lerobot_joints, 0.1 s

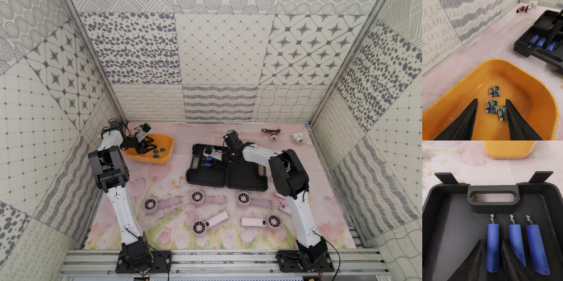R joints 30 134 97 -23 -33 -43, 426 44 26, 9 69 -72, 99 -15 -1, 29. L joints 20 139 115 -53 53 74, 522 357 78, 40 -71 -58, -86 -50 2, 49. Camera -120 62 886, 64 -1 -77, -1 -100 1
{"right_j1.pos": 30.3, "right_j2.pos": 134.2, "right_j3.pos": 97.4, "right_j4.pos": -22.9, "right_j5.pos": -33.0, "right_j6.pos": -42.8, "right_grip.pos": 32, "left_j1.pos": 20.3, "left_j2.pos": 139.0, "left_j3.pos": 115.4, "left_j4.pos": -53.3, "left_j5.pos": 53.2, "left_j6.pos": 73.8, "left_grip.pos": 54}

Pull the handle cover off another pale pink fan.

{"right_j1.pos": 30.3, "right_j2.pos": 134.1, "right_j3.pos": 97.6, "right_j4.pos": -22.9, "right_j5.pos": -32.9, "right_j6.pos": -42.8, "right_grip.pos": 33, "left_j1.pos": 20.2, "left_j2.pos": 138.8, "left_j3.pos": 115.6, "left_j4.pos": -53.6, "left_j5.pos": 53.1, "left_j6.pos": 74.1, "left_grip.pos": 55}
